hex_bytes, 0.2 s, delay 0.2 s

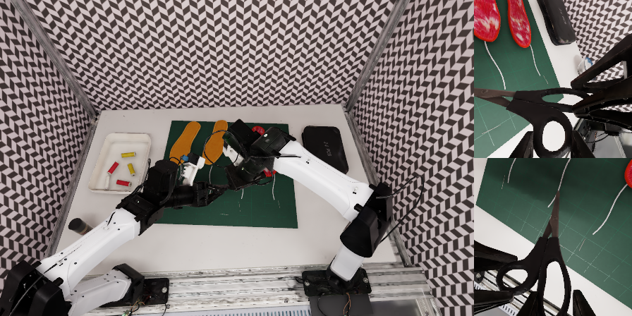R 0 685 346, -33 94 6, 84 27 47, 29. L -54 697 329, 82 47 33, 56 -74 -36, 33. Camera 877, 1 84 54, 100 -1 0

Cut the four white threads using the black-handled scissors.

7698FC7B384D82A80CFFF7CC7F287B65A7C9889FFF
